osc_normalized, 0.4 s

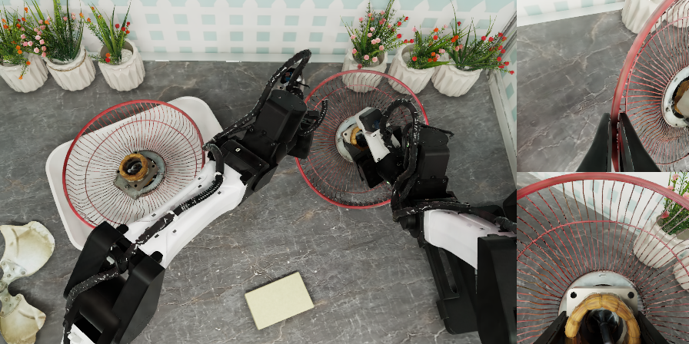R 516 -228 80, 82 34 -47, 48 -84 23, 58. L 540 -97 111, 70 -39 -59, -39 -91 14, 6. Camera 72 1 867, 43 -3 -90, -2 -100 2

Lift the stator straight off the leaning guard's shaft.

[-0.001, 0.002, 0.000, -0.004, 0.000, -0.005, 0.02, 0.001, 0.010, 0.006, 0.012, -0.004, 0.006, 0.93]
